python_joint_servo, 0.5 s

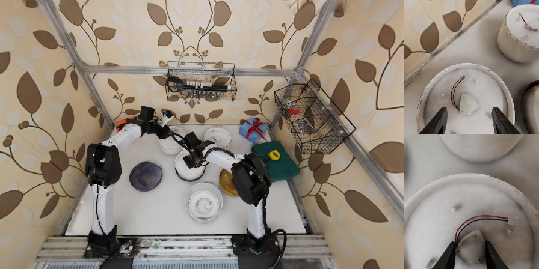R joints 37 114 85 -36 0 -1, 377 -21 86, 34 26 -90, 62 -79 1, 35. L joints -13 127 108 -30 27 27, 547 105 150, 47 -57 -67, -77 -64 0, 54. Camera -117 -52 863, 66 -3 -75, -3 -100 2
right.servo_j([0.643, 1.987, 1.476, -0.621, 0.003, -0.022])
right.gripper.move(0.035)
left.servo_j([-0.222, 2.208, 1.880, -0.517, 0.467, 0.477])
left.gripper.move(0.054)

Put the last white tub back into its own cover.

right.servo_j([0.660, 1.832, 1.733, -0.976, -0.007, -0.037])
right.gripper.move(0.020)
